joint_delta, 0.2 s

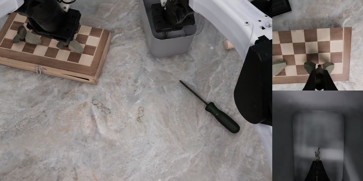R joints 22 148 135 -56 4 11, 544 -103 44, 35 6 -93, 17 -99 0, 3. L joints -18 124 109 -58 1 0, 464 150 108, 27 -10 -96, -31 -95 1, 14. Camera 56 2 630, 44 -3 -90, -2 -100 2

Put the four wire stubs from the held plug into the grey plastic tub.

R500503503495502496497 L500500500500500500486
